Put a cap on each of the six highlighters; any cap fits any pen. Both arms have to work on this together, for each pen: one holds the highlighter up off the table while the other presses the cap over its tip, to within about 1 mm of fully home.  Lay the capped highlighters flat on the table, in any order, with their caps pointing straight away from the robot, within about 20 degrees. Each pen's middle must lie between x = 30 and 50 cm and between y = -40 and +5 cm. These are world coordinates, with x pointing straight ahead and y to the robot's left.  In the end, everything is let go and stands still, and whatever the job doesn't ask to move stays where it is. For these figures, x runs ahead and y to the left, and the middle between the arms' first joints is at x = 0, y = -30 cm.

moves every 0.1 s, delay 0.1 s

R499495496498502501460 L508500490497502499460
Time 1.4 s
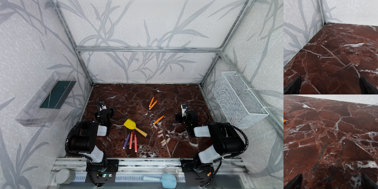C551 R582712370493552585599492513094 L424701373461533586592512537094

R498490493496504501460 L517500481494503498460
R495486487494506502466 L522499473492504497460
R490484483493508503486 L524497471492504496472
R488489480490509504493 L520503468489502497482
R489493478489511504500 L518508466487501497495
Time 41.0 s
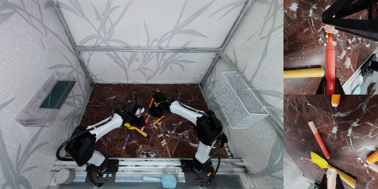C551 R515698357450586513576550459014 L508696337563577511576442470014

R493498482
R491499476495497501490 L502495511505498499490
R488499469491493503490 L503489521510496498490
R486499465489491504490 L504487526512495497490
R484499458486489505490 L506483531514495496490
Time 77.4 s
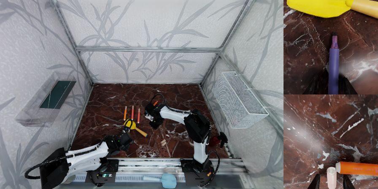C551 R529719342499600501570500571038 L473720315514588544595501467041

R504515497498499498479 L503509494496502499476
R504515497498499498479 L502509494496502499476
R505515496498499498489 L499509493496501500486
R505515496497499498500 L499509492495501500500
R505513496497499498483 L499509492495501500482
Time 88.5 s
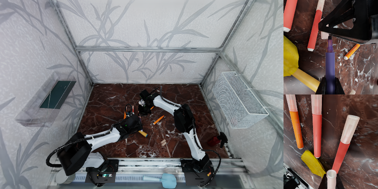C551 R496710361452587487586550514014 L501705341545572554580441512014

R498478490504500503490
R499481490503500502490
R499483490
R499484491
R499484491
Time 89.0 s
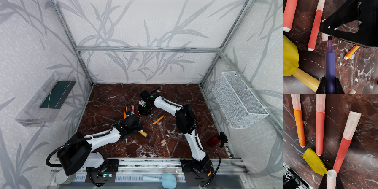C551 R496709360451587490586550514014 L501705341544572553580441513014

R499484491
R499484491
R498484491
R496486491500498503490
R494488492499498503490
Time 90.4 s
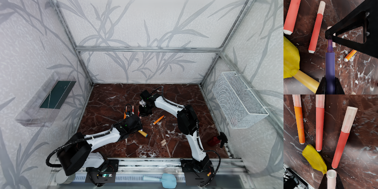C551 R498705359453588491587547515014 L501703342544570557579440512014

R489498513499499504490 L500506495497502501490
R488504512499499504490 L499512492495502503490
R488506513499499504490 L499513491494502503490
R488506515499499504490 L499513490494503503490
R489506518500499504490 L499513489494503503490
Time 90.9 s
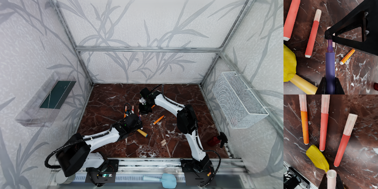C551 R497703361453588491587548515014 L500701344544567560578438512014

R489506519500500504490 L500514489493503503490
R491507519501500504490 L501514487493504503490
R492507517501501504490 L501514487493504503490
R493507515501501504490 L501515487493504503490
R493507514501501504490 L501515487493504503490
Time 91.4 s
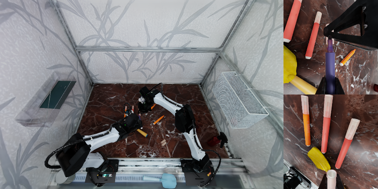C551 R496703363453588489586548515014 L500701345543567561578438512014

R493508514501501504490 L501515487493504503490
R493508514502501503490 L501515486493504503490
R493508514502501503490 L501515486492504503490
R494508512502501503490 L501515486492505503490
R496507510 L502515486492505503490
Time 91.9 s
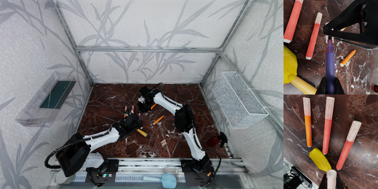C551 R494703365450586489585551516014 L500701345543567561578438512014

R500506507 L502515486492505503490
R503505505 L502515486492505503490
R505504503500501497490 L500515487493504504490
R512510502500502492490 L496504498
R516515500499503490490 L497494506504497500490
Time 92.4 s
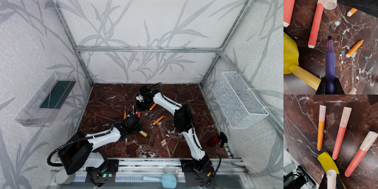C551 R490700367443581490579558518014 L501707339545574550580442513014

R517518499499503490490 L498491509505497499490
R515517500499503491490 L499491509506497499490
R513516500499502492490 L499491509505497499490
R510512499499501494490 L500491508505498498490
R506509499499501496490 L500492506504499498490
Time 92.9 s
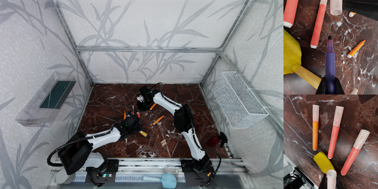C551 R492702366447585491583553517014 L500707340544574551581443514014

R503508499 L501494504503499499490
R501505499 L501498502
R500503500
R499502500
hold
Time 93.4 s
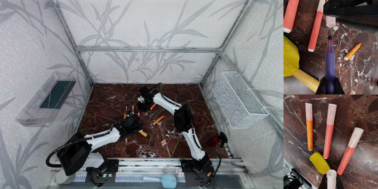C551 R494704366450586490585551516014 L501704341544572554580441513014

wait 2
R499498500
R499498500
R498498498
R498497495
R498497496
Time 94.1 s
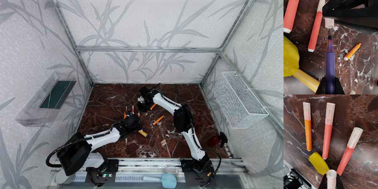C551 R494705366451586490585550515014 L501704341544572554580441513014

R498494499
R496489501502499503490
R496489501503499503490
R496489501502499503490
R496489501502499502490
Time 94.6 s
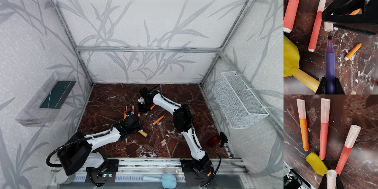C551 R494707365451587489586550514014 L500705341544572554580441513014

R497489500502499502490
R497489500502499502490
R497489500502499502490
R497490501502499502490
R497490501
R497490501
R497490501
R498492501
R499496500
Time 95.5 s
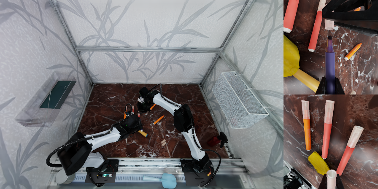C551 R494705365450586490585551515014 L500705341544572554580442513014

hold
R501502500
R501503500
R501503500
R501503500
R501502500
R501502500
R501502500
R501502500
R501502500
R501504499497502499490
R501505498495504499490
R501505498495504499490
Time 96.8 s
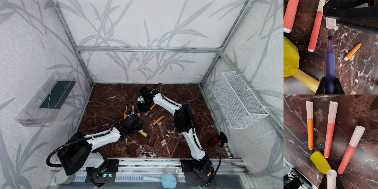C551 R493703365449586490584552516014 L501705341544572554580441513014

R501507498496504499490
R501507499497503499490
R501507500497503499490
R501507500497503499490
R501507500498502499490
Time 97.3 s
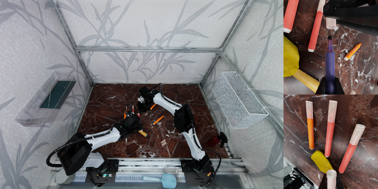C551 R493703365449586489585552513014 L501705341544572554580441513014

R501507500
R501507500
R501506500
R501506500
R501506500
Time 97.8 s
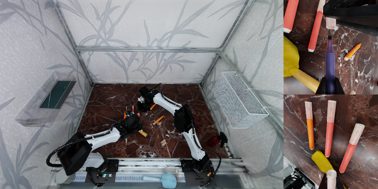C551 R493703365449586489585552512014 L501705341544572554580441513014

R501506500
R501506500
R501506499
R501506499
R501504499
hold
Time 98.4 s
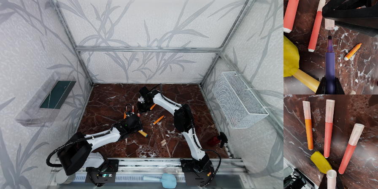C551 R493705365450586489585551511014 L501705341544572554580441513014

hold
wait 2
R501500499
hold
R501499498
R500496498
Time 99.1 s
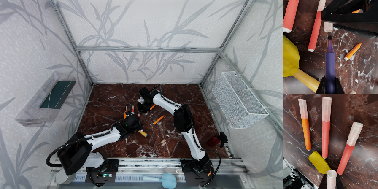C551 R494706364450586488585551511014 L501705341544572554580442513014

R500495497
R500493497
R500491495
R500488492
R500486490
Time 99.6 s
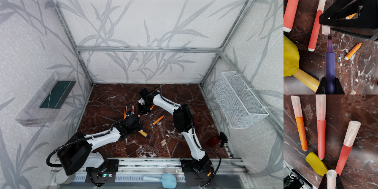C551 R495710363452587486586550510014 L501705341544572554580442513014

R498480491503500503490
R496474493505500504490
R495473493505500504490
R496476490504500503490
R496478490503500502490
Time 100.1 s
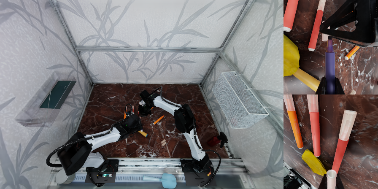C551 R496710361451586487586550509014 L501705341544572553580442513014

R496480491
R496481492
R496481492
R496481492
R496481492
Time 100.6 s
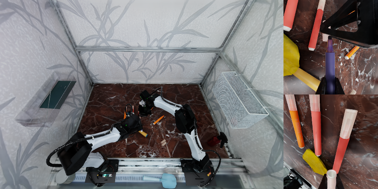C551 R496709360451586488586550509014 L501705341544573553580442513014

R497483492
R496485492500498503490
R494487492499498503490
R493489491498498504490 L499501499
R493490491498498504490 L499502498
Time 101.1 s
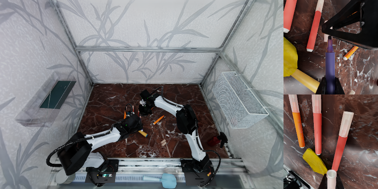C551 R497708361453588492587548510014 L501704341544572554580441512014

R493490492498498504490 L499502498
R493490492498498504490 L499502498
R492490492498498504490 L498502498
R492490492498498504490 L498502498
R491490499498498504490 L498502498
R490491504498497504490 L498503498
R490491506498497504490 L498502498
R488494508497497505490 L498505497
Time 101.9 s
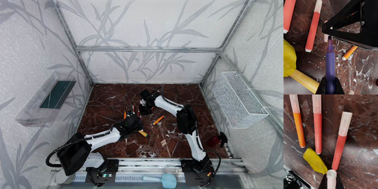C551 R497705362453588493588547510014 L502702342545569557579440511014

R488500507496497505490 L497510494496501501490
R487504508496497505490 L496513492495502502490
R487505510497497505490 L497514491494502502490
R487505512497497506490 L497514490494503502490
R488505514498498506490 L498514489494503502490
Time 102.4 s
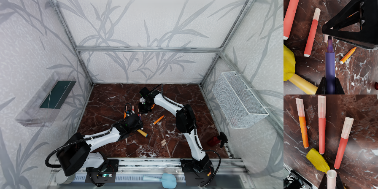C551 R496704363455589491588546510014 L501701344543568559579440511014

R489506514498498506490 L499514488494504501490
R490506513499499506490 L500514488494504501490
R490506513499499506490 L499514488494504501490
R490505513500499506490 L499513489494503501490
R490504514501499507490 L499512490495503502490
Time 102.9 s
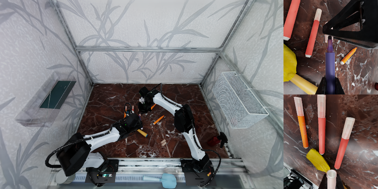C551 R496704363456589488589545509014 L500702344544568559579440512014

R489503515502499508490 L500511491495502502490
R488502516502499508490 L499510491495502502490
R489501515502499507490 L499509491496502501490
R490499513502500506490 L499508492496502501490
R494498508502500504490 L499508492496502501490
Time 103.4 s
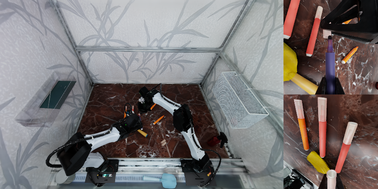C551 R494705365452587487586550510014 L501703343544570556579440512014

R500500503 L498504496
R511511500500502494490 L499494504503498500490
R514514499500502492490 L500490508505497499490
R514514499500502492490 L499490508505497499490
R513512500500502492490 L499490509505496499490
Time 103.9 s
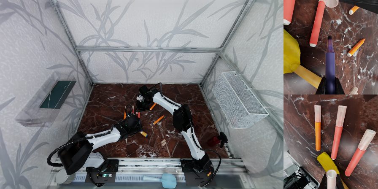C551 R490702367445582488582557512014 L501707339545574549581442513014

R511508501501502494490 L499490508505497499490
R508504501500501495490 L500491507504498499490
R505503500500501497490 L502492505503499498490
R502499501 L502495504
R500498501 L502496503
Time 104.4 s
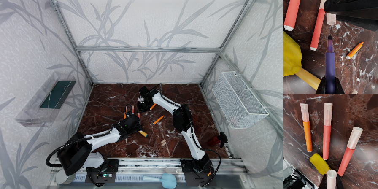C551 R493706366450586488585551511014 L500706340544573553581442513014

R500498501 L502497502
R499497500 L501498501
R499497500 L501498501
R499498500
R499498500 L502498500
R499497500 L502499500
R498496498
R497493496
R497494495
R498494493
R498495493
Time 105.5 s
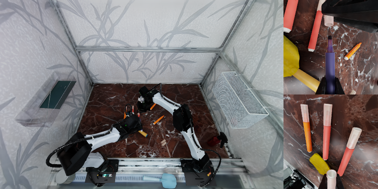C551 R494705366450586489586551511014 L501705341544572554580441512014

R497497495
R496497497
R496498498
R496498498
R496498498
R497498498
R498498499
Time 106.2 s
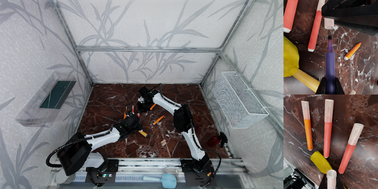C551 R493704365450586488586551510014 L501705341545572554580441512014

hold
hold
hold
hold
R501501499
R503501498
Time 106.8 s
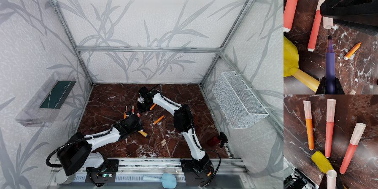C551 R493704365450586489585551511014 L501705341545572554580441512014

R503500497
R502499498
R500499498
R500500497
R501501494
